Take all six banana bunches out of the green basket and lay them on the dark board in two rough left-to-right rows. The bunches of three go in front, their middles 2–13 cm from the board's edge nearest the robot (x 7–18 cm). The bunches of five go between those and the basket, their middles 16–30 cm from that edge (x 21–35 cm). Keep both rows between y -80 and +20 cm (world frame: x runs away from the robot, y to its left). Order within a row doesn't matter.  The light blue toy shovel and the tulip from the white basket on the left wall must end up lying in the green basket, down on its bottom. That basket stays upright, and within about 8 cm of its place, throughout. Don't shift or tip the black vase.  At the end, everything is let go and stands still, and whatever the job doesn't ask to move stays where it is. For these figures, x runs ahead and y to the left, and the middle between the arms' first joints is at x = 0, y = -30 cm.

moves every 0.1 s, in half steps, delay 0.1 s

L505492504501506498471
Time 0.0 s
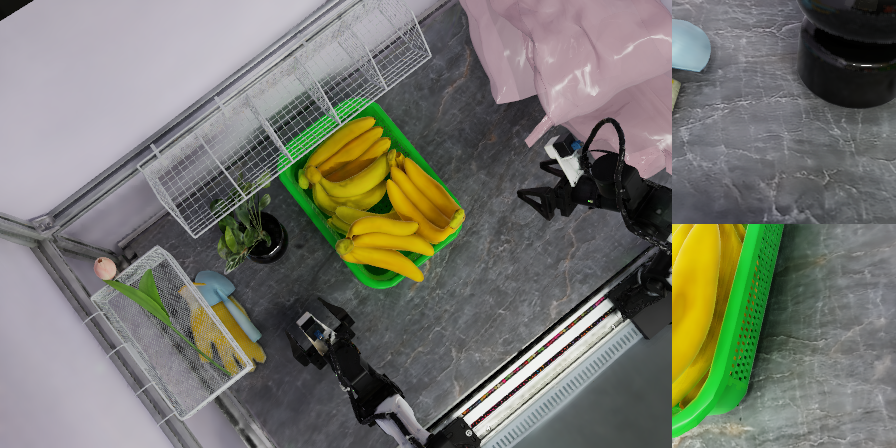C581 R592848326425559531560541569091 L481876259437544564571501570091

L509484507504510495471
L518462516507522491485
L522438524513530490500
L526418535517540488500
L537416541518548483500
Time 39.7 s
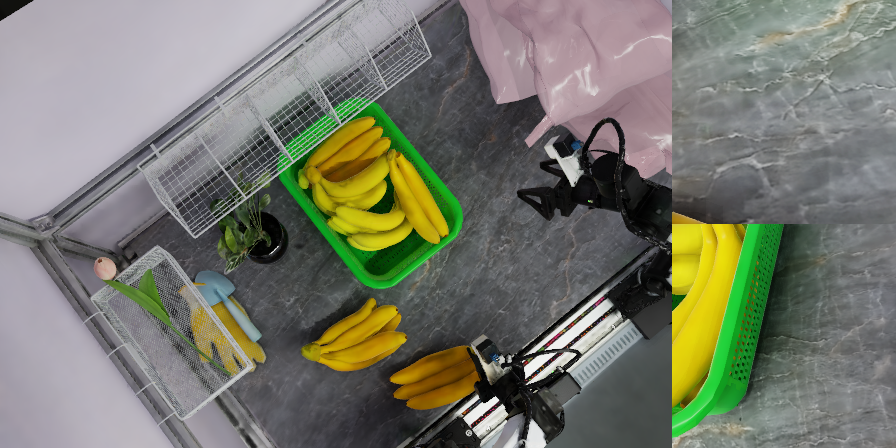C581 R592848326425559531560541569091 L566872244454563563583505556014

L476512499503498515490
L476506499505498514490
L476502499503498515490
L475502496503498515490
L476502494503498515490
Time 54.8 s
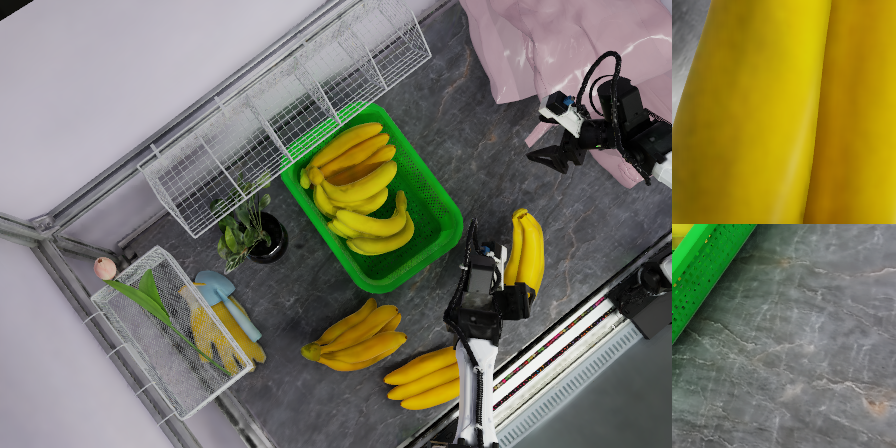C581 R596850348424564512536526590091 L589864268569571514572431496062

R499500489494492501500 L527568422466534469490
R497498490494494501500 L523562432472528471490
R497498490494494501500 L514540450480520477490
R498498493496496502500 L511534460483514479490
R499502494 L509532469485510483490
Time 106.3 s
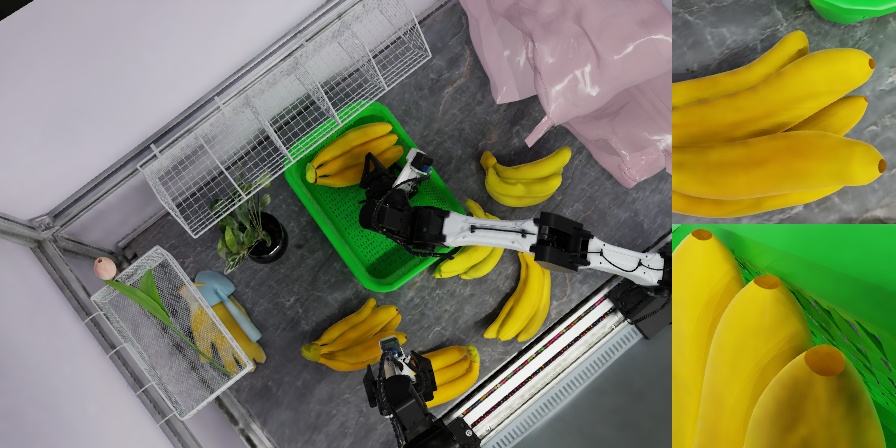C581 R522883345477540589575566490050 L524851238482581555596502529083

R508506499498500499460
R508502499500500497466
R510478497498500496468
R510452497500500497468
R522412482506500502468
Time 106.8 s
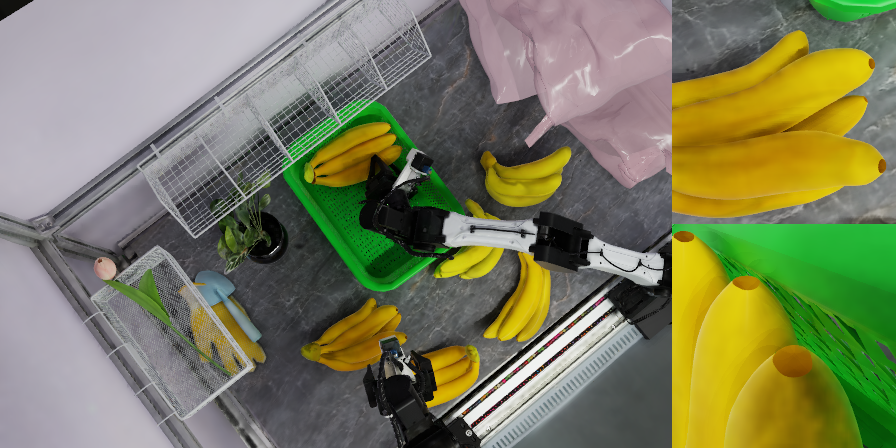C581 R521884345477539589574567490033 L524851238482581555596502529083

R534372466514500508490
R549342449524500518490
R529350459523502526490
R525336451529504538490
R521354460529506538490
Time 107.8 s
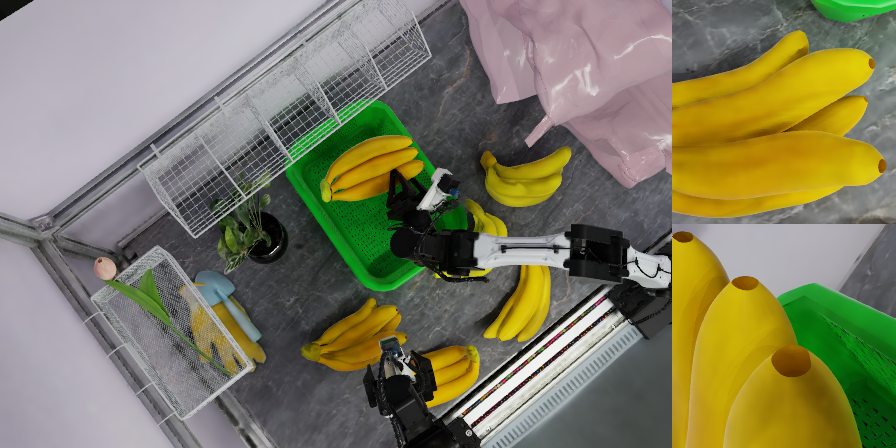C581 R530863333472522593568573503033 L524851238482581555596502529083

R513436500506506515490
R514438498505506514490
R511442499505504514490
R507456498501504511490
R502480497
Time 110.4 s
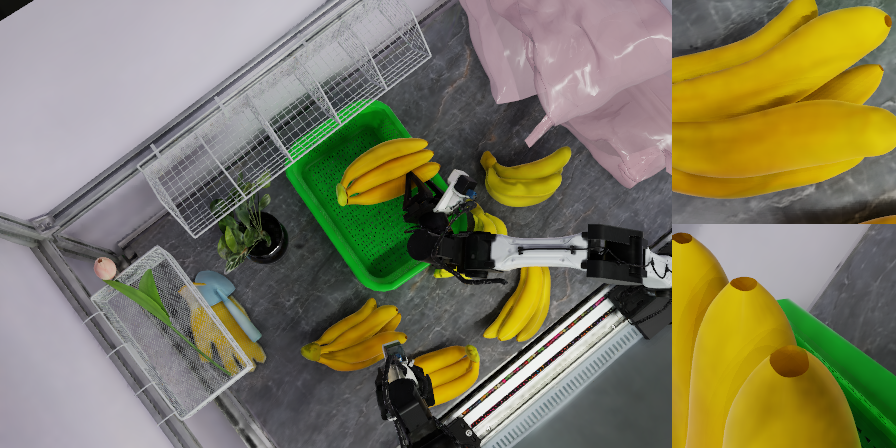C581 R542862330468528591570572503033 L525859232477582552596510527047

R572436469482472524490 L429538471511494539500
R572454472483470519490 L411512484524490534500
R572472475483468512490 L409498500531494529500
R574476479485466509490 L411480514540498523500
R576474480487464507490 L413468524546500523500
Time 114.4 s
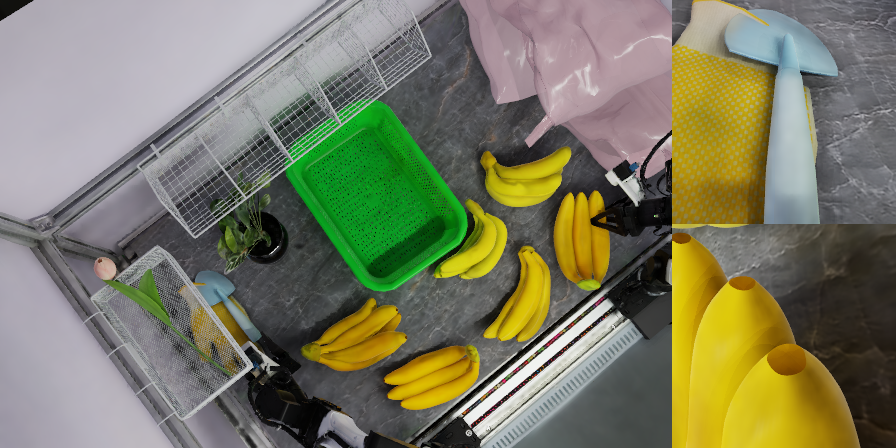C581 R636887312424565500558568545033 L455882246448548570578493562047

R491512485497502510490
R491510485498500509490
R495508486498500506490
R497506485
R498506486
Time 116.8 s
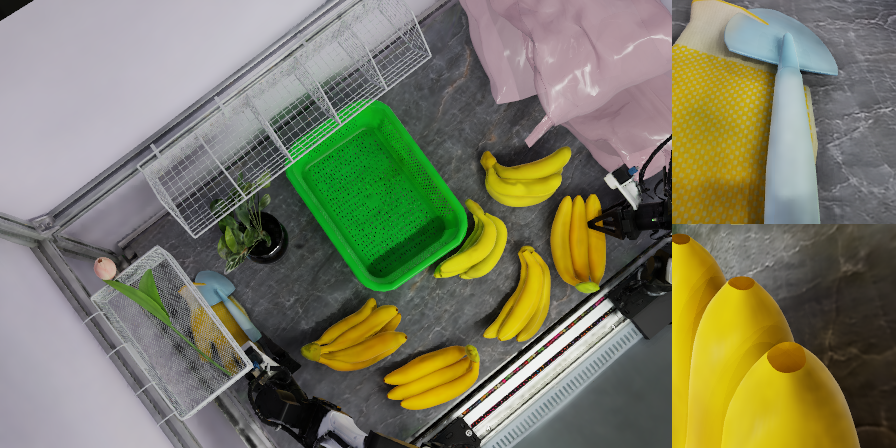C581 R635888310421561500555571544033 L455882246448548570578493562047

hold
hold
hold
hold
R499500502500500500536 L491510515497500498500
R499500502500500500536 L480520530495500494500
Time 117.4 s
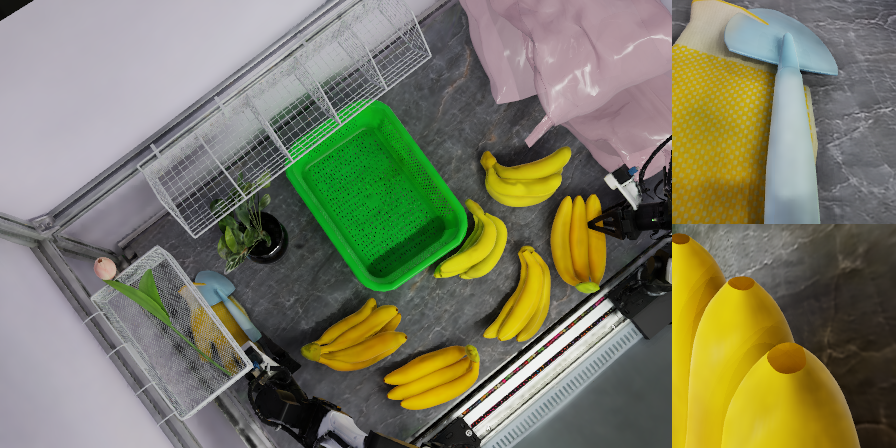C581 R636888310421562500555571544037 L455882246448548570578493562047

R499500502500500500530 L471530541493500492500
R492488507502502507500 L473538542491500488500
R511476509502502507500 L477540536491498485500
R528462509502502507500 L481538531491496485500
R541440519504502501500 L487532523493496487500
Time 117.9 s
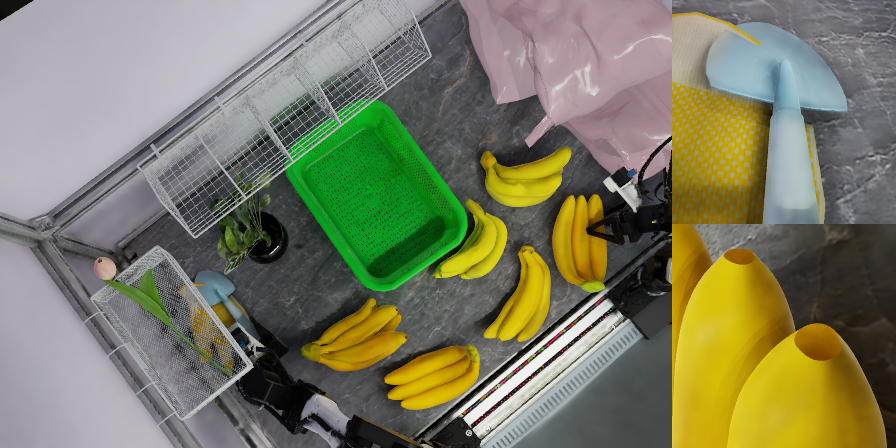C581 R638889309423564498558570542067 L448887256451552570579494561047

R543422526509496495500 L491530518493496487500
R526436515508494493500 L497524508494496488500
R497440518508494486500 L498522506496496489500
R470442522510496477500 L499522507496496489500
R462422526518498473500 L498522509496496489500
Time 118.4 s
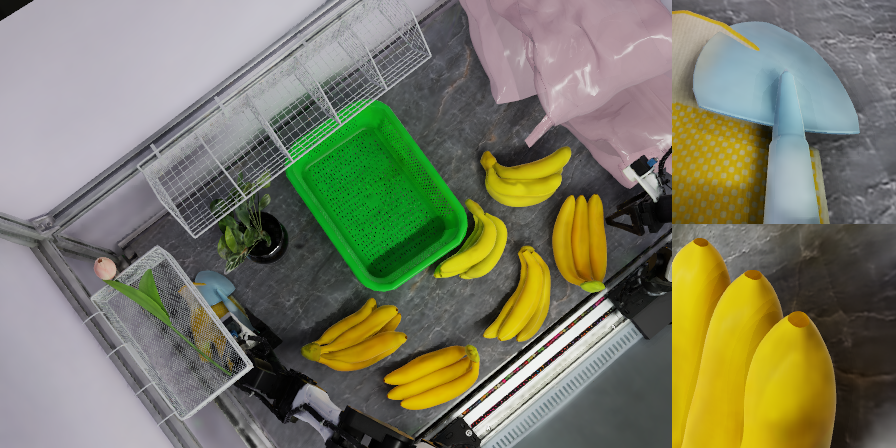C581 R642879313430572498561561550067 L445889259452555568579493561047

R468408528522506474500 L498520509496496489500
R480420525516514482500 L501518506497496490500
R486424512512512484500 L502518504497496490500
R489432504510512487500 L502518504497498490500
R489430501513508490500 L502516504497498490500
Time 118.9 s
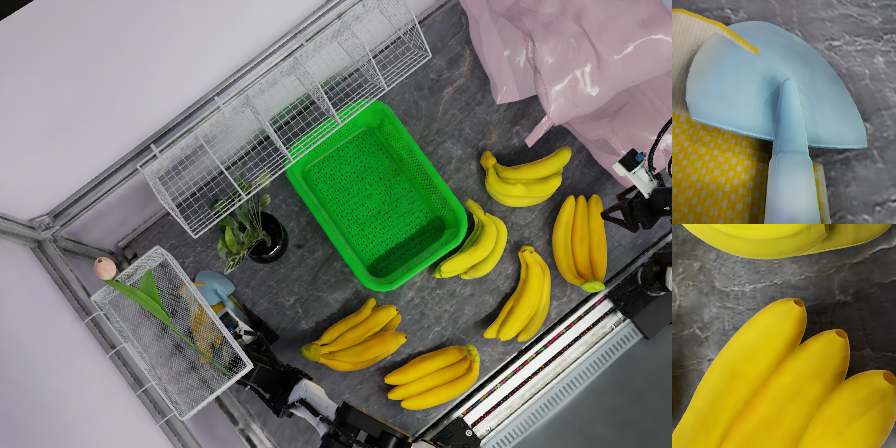C581 R638865315443582506568542560067 L444891261453557567579493561047

R490434503515508494500 L503514502497498490500
R494446505512508497500 L506514502499498492500
R494454505510506500500 L506516502499498492500
R492456507509506502500 L505516504498498493500
R489456507510504503500 L505514504498498493500
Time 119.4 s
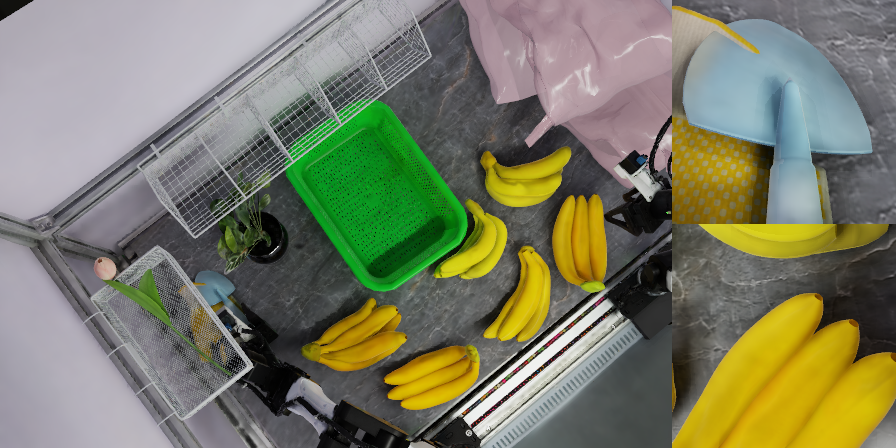C581 R638858313450586510571535562067 L443892261453558567579492561047

R488456509512502504500 L505510504498498493500
R488456509514502505500 L503512502498496493500
R487456510514502505500 L503514502498496493500
R485458509512502507500 L503514502499496492500
R487464510511504509500 L504514501499498492500
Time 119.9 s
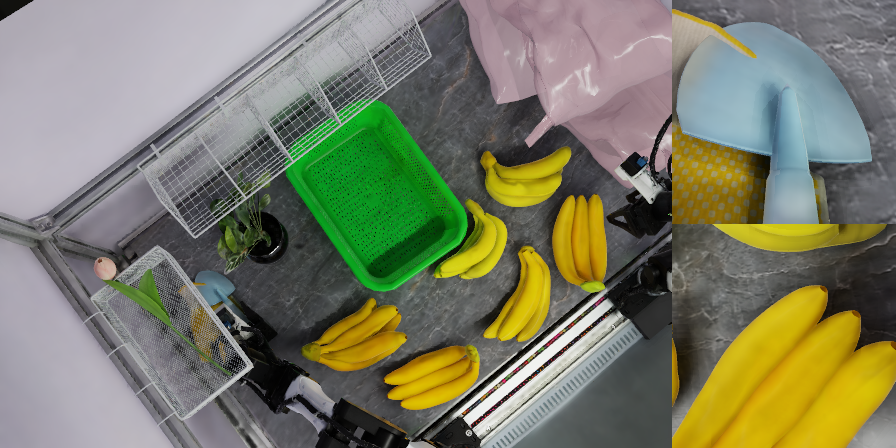C581 R637854312452587511571530564067 L443892262453558567578492562047

R489470511510504510500 L504512498498498493500
R489472511510504510500 L504510498498498493500
R487472513510504510500 L507512498498498493500
R486472515510504510500 L504510498499498494500
R487474513510502510500 L504508498
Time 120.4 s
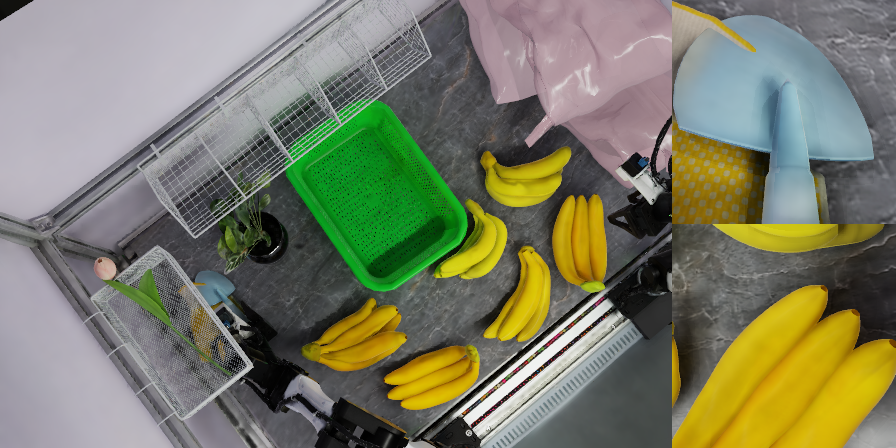C581 R638853312452587513572530563067 L443893262454559566578491562047

R489482511508502509500 L503504500
R489488507505500506500
R492494504
R493496502
R497498500
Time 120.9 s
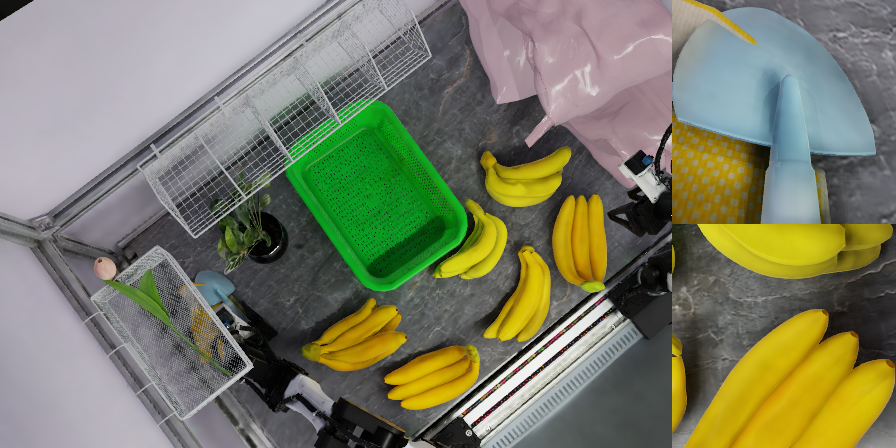C581 R636851313450585517571530564067 L443893262454559566577490562047

hold
hold
hold
hold
L503502500498500499460
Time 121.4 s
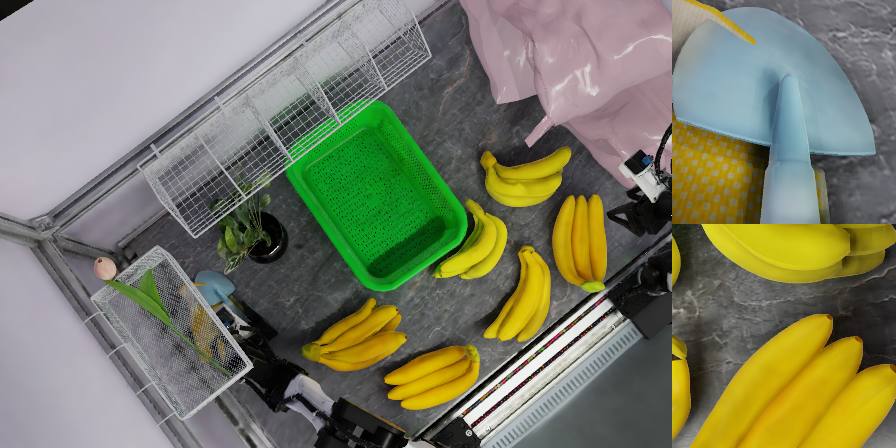C581 R636850313449584517571530564067 L443893262454559566577490562047

L503502500498500499460
L501502498498500499473
L500500497500500500482
L500500497500500500482
L500500497500500500482
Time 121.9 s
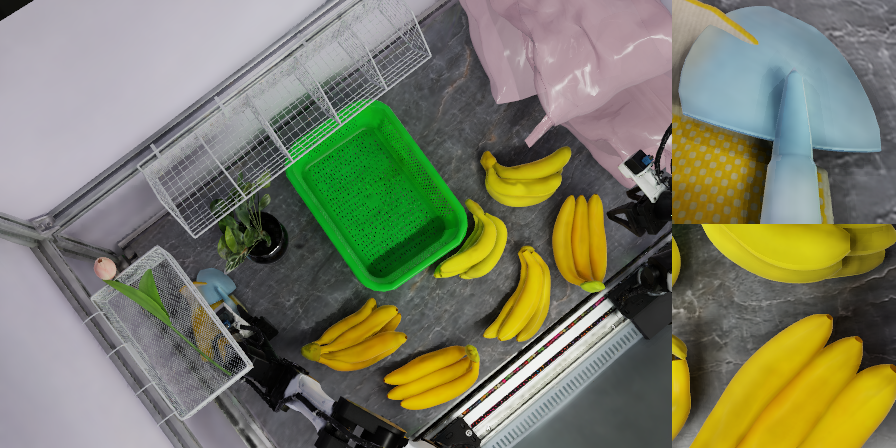C581 R636850313449584517571530564067 L444893262455560566578490562019

L502490484504500505490
L504478472507500513490
L517456452516502525490
L520434432522504534490
L529408426531504539490
L535382436537506544490
L550356455541508545490
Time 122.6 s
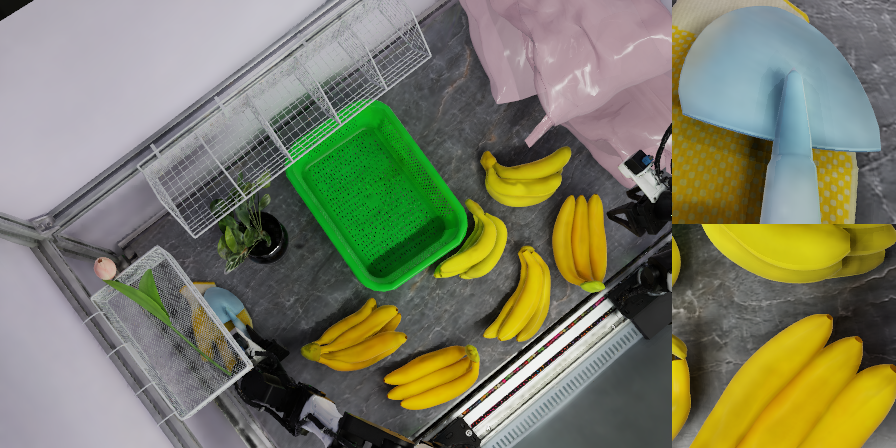C581 R636850313449584517571530564067 L451890248449550570577490564019

L556336470546510545490
L536358490538508539490
L538370487537508534490
L549380479536506528490
L554390473533504523490
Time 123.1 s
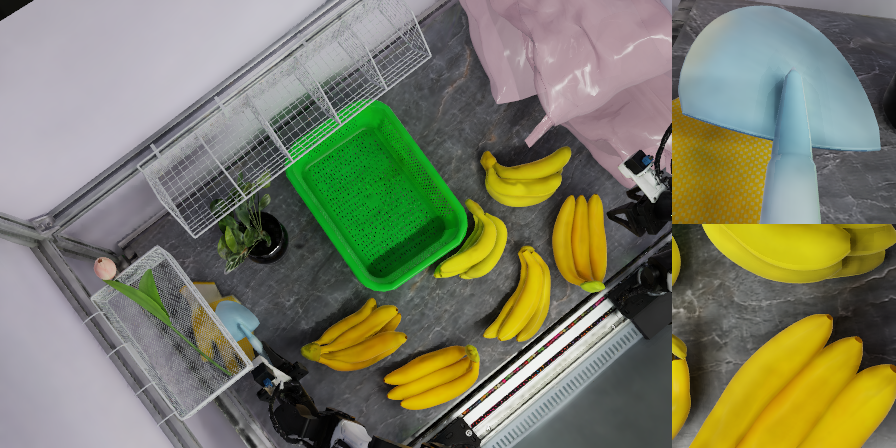C581 R636850313449584517571530564067 L461873242444529578579488560019

L544392479532504524490
L525414491523506523490
L514442495515504517490
L506458499509504515490
L506462499509502515490
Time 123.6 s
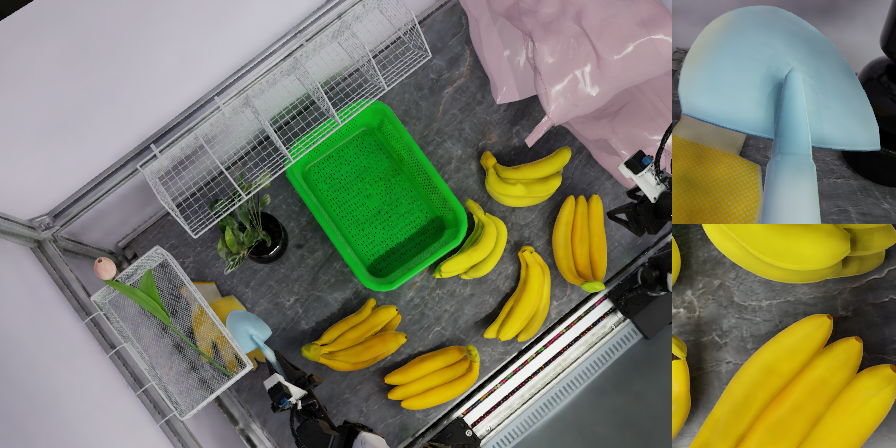C581 R636850313449584517571530564067 L466864240444518581580485559019

L504462498508502516490
L504462498506502515490
L504466498505502514490
L501474498504502511490
L501488498502502507490
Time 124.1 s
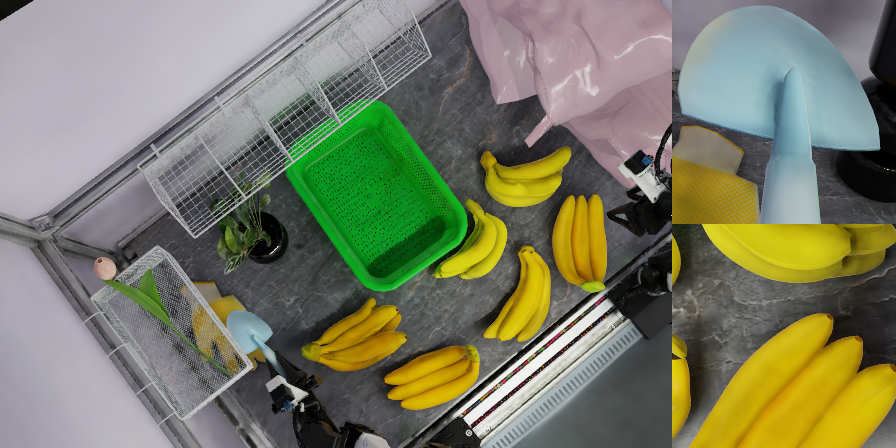C581 R636850313449584517571530564067 L466859240444512582581489557019

hold
L500506500
L500508500
L499508502
L499510502
L499508502
L500508500
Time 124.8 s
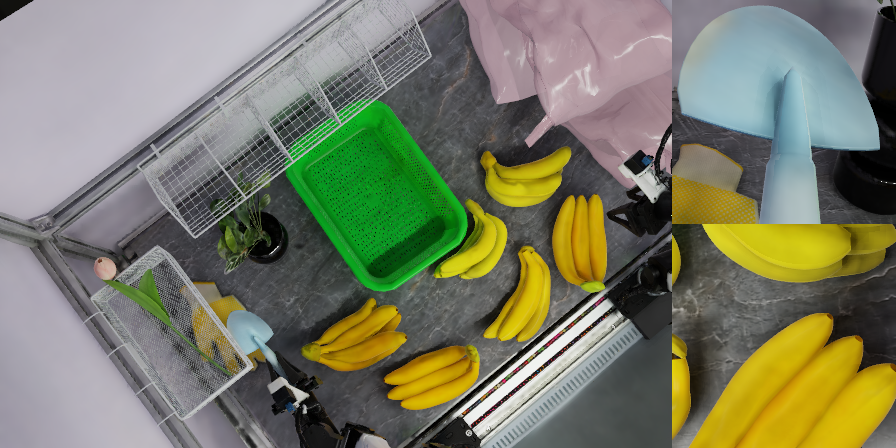C581 R636850313449584517571530564067 L467858240444511582582490557019

L500506500
L500506500
L500506500
hold
hold
hold
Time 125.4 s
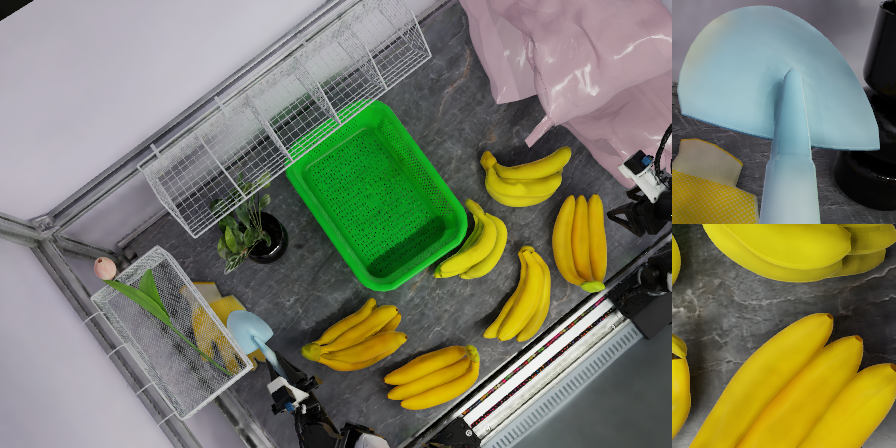C581 R636850313449584517571530564067 L467859240444511582581489557019

L521496506496502499490
L544492511492504501490
L567484519486506502490
L576476526481508505490
L574484532479508501490
L570500534475506496490
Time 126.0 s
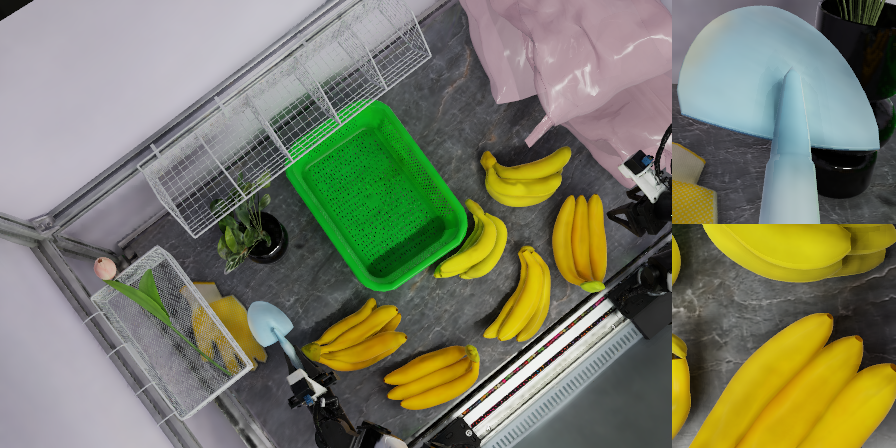C581 R636850313449584517571530564067 L479853244449513585585495552019

L565516540473504489490
L561520542471502488490
L552514548471500488490
L542498550473498492490
L534490554478498493490
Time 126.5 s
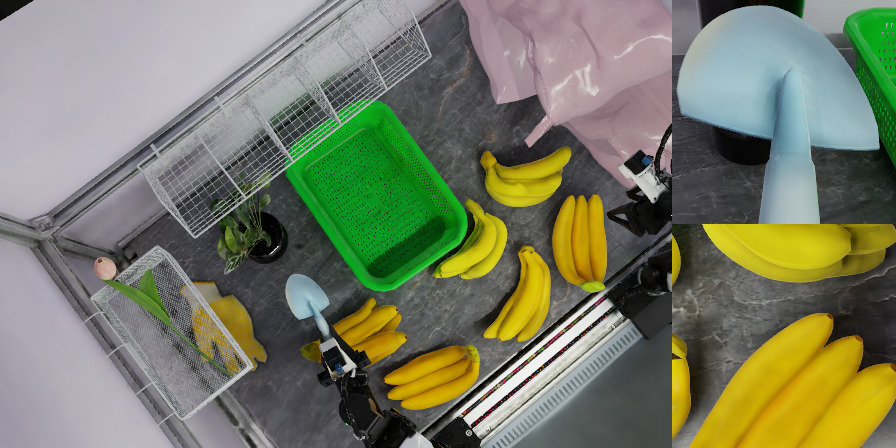C581 R636850313449584517571530564067 L494855256459529586590496544019

L531488554478498493490
L528488559479496491490
L524492564479496488490
L523496566480494487490
L520496566483494487490
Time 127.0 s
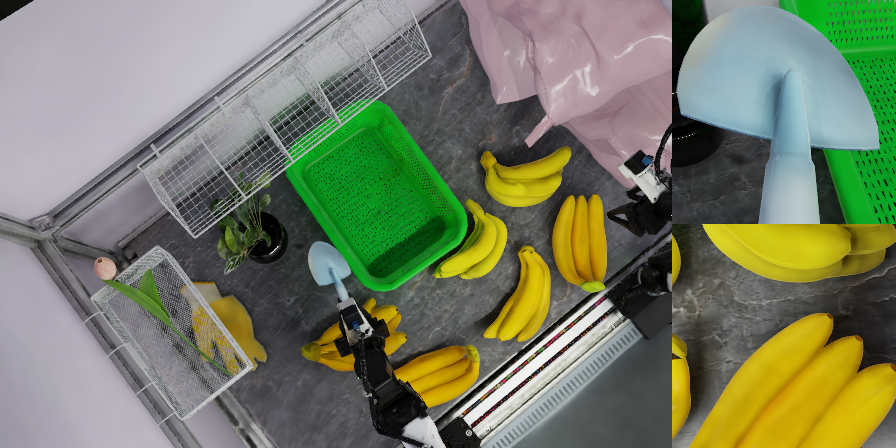C581 R636850313449584517571530564067 L503854271465543583592498540019

L519498567484494488490
L517498569484494488490
L515502572486494489490
L514504574487494490490
L509510573491492493490
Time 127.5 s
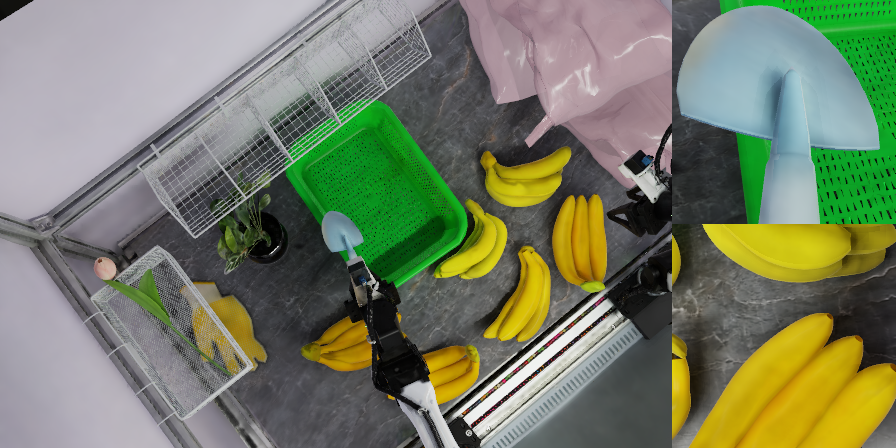C581 R636850313449584517571530564067 L509856287470554579592495538018

L508514572489492494490
L502520572492490497490
L498522572494490498490
L490530568497488500490
L486534567500488503490
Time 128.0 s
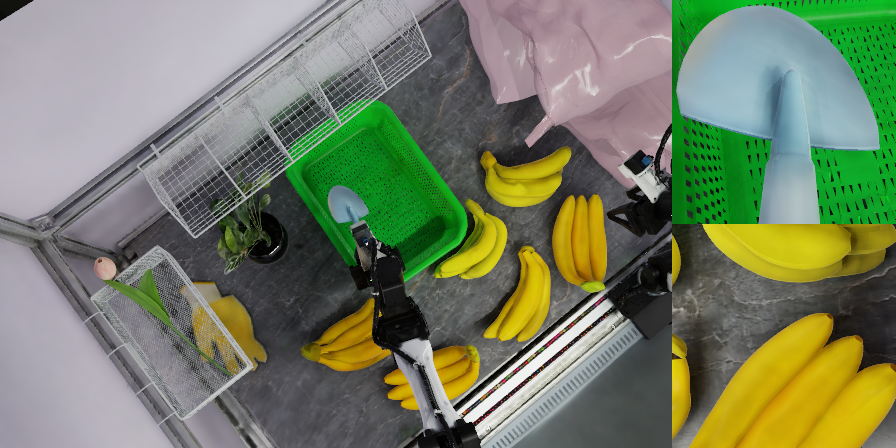C581 R636850313449584517571530564067 L511865301471562573591495540018

L480532568505486506490
L478528571508486509490
L475522574511486509490
L475520574513486510490
L478518564513488510490
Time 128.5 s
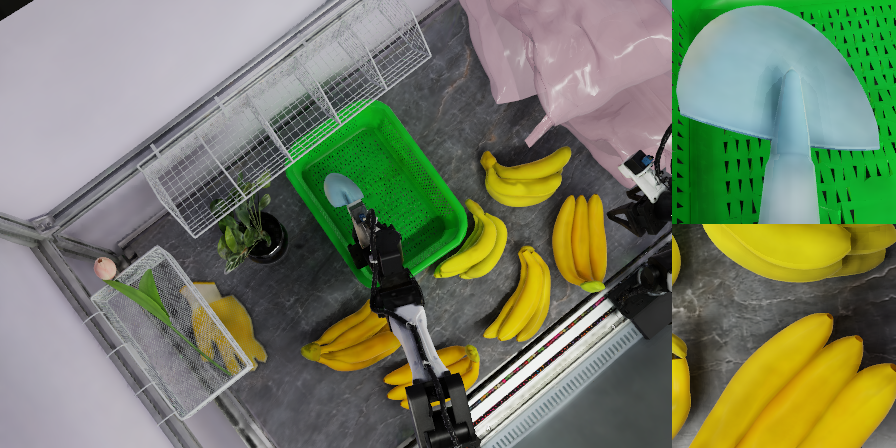C581 R636850313449584517571530564067 L509879312466564569589499545018

L481520554512490507490
L485502536511492506490
L486496532511492506490
L488496529511494506490
L489490527512494504490
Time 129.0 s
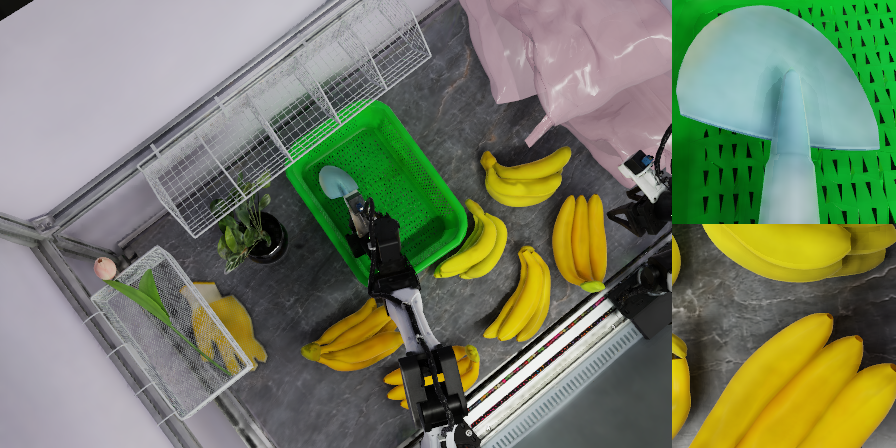C581 R636850313449584517571530564067 L507886317462562569588500548018

L493498522510496503490
L494500521508496503490
L495494519508496503490
L495498516508496503490
L495496516508496503490
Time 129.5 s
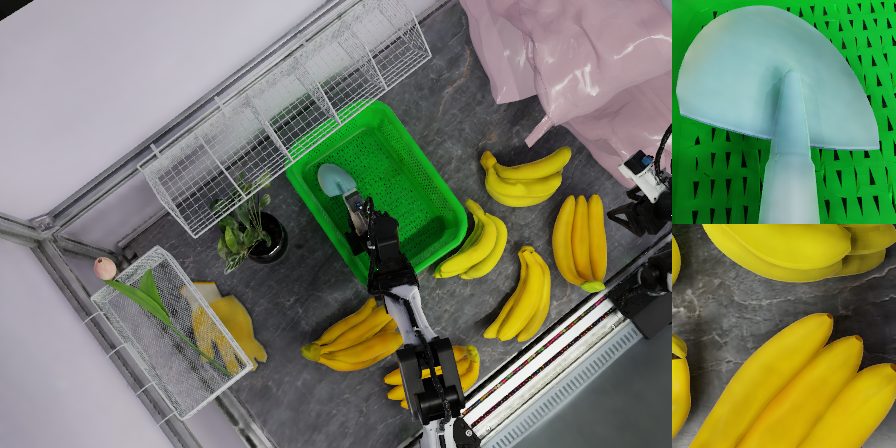C581 R636850313449584517571530564067 L507890318462562569588500548018

L495492516508496503490
L495498514506496502490
L496502512506496502490
L496506512506496502490
L497508510506496502490
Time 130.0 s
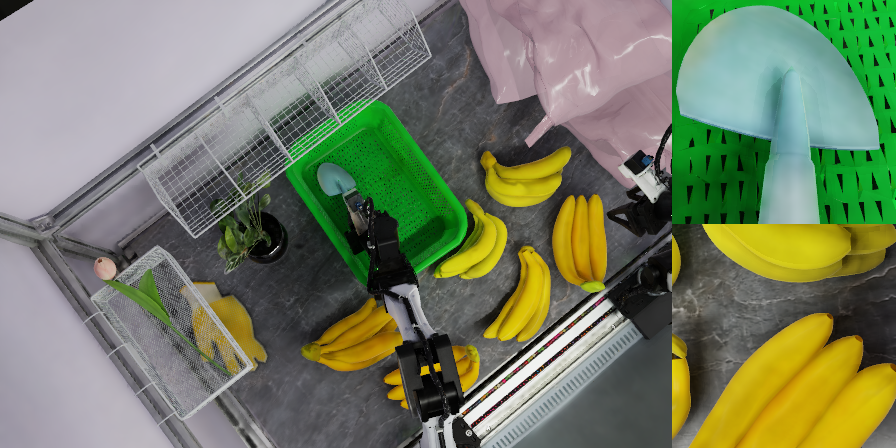C581 R636850313449584517571530564067 L506891319462560570588500548018

L497504510504496501490
L498498509
L498496506
L498496506
L498496506
L498496506
L498496506
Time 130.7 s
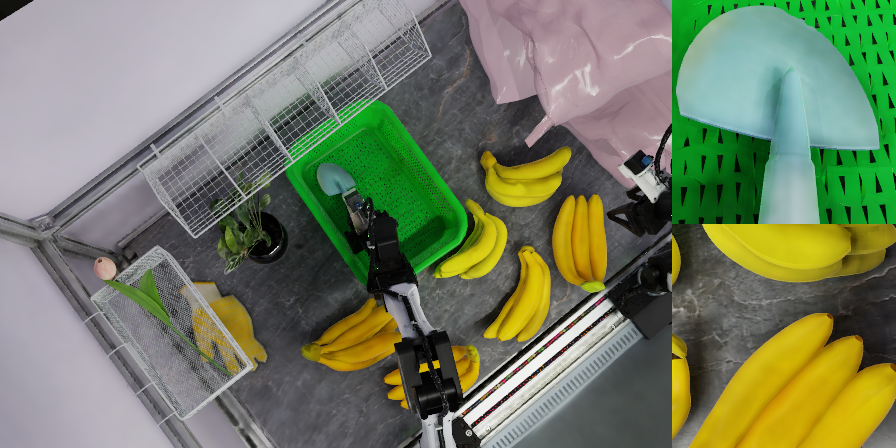C581 R636850313449584517571530564067 L506892319461560570587500549018

L498496506
L498494506
L498494506
L499494504
L499496502
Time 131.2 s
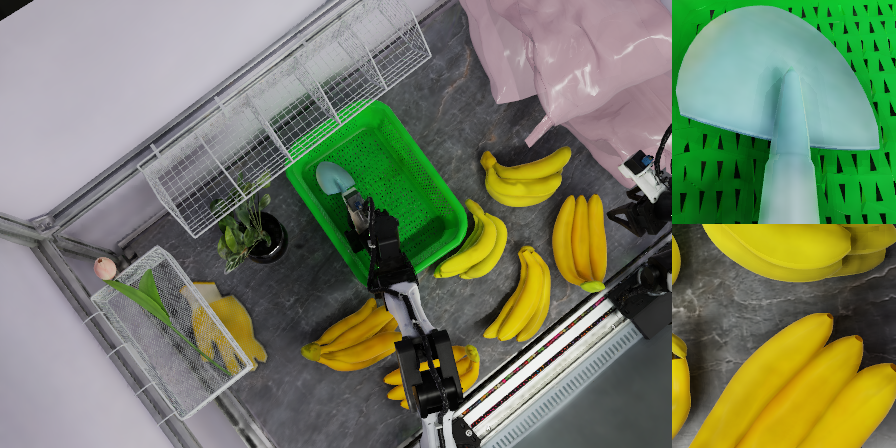C581 R636850313449584517571530564067 L506892320460559570587500550018

hold
hold
L500500500500500500529
L500500500500500500529
L500500500500500500524
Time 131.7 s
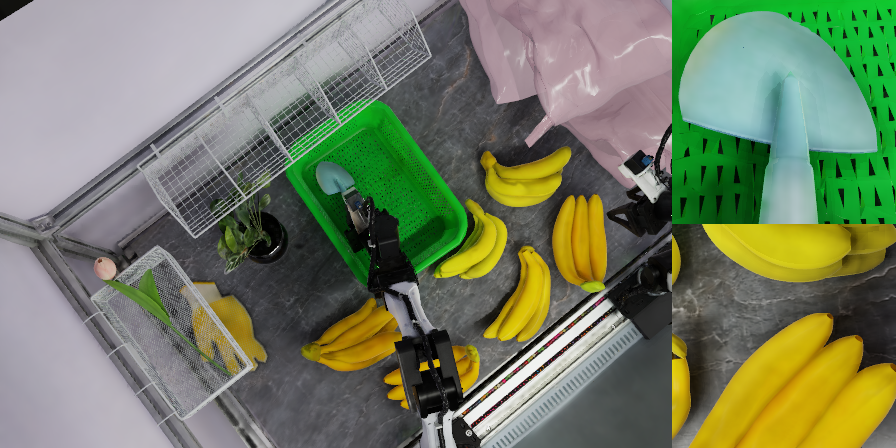C581 R636850313449584517571530564067 L506892320460559570587500550046

hold
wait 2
L511486483
L520472465
L529444439498498503500
L532406426496494505500
